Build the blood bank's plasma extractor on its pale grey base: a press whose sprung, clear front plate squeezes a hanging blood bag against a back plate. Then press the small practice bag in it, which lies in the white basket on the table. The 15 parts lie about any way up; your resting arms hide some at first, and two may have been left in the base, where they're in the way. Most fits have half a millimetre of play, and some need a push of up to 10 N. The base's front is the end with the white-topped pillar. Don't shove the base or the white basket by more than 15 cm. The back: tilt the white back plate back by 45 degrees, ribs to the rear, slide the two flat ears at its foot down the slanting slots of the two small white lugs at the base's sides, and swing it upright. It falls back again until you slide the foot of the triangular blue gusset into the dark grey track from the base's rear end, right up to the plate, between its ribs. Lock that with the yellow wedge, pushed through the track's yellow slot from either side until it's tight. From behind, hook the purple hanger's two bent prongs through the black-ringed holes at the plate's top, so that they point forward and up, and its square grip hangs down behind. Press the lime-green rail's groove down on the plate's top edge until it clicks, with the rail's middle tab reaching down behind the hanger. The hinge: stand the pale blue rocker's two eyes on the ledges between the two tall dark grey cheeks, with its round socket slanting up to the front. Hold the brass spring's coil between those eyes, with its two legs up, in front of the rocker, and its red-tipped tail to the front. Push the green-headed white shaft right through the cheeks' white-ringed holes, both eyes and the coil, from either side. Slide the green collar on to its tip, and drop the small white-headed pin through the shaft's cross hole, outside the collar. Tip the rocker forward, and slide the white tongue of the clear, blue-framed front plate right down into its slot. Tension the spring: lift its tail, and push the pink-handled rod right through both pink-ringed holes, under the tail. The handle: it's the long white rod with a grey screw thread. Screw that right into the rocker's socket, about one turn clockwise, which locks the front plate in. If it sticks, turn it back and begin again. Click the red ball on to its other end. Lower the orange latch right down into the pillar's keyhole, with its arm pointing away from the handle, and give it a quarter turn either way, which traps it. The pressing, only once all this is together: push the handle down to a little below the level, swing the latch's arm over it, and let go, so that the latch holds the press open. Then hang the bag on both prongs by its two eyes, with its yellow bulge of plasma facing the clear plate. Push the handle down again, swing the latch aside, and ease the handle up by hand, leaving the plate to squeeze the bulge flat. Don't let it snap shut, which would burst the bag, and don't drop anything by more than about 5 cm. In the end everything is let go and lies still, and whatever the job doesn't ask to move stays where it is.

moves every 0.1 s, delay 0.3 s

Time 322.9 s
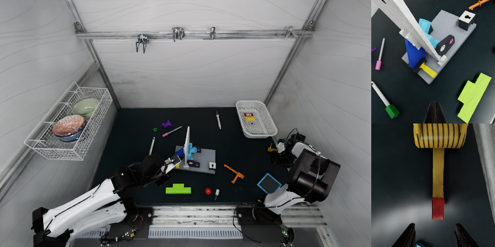C549 R626706349505598519595501469044 L479670329546571553551528418000

R503507507
R503508507
R503508506
R503506505
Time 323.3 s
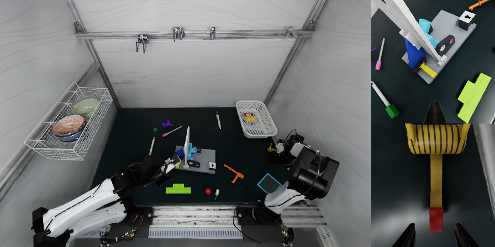C549 R628710350506598521595501468044 L479670329546571553551528418000

R502502505
R502500504
R502499504
R501499503
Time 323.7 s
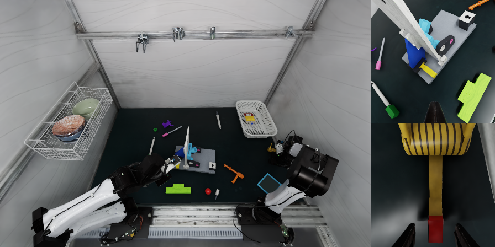C549 R628712351506598521595501468044 L479670329546571553551528418000

R501499503
R501499503
R501499502
hold
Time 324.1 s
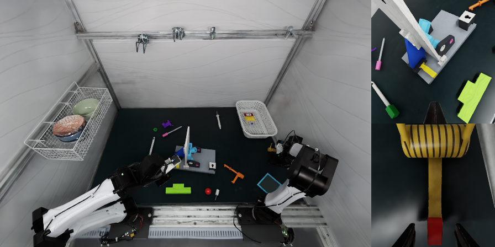C549 R628712351506598521595501468044 L479670329546571553551528418000

hold
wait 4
R500500501500500500460
R500500501500500500460
R500500501500500500478
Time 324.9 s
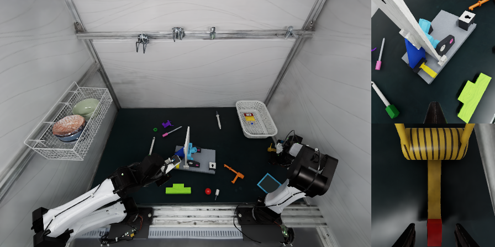C549 R629712352507597521595500468044 L479670329546571553551528418000

R500500500500500500487
R500500500500500500487
R500500500500500500487
hold
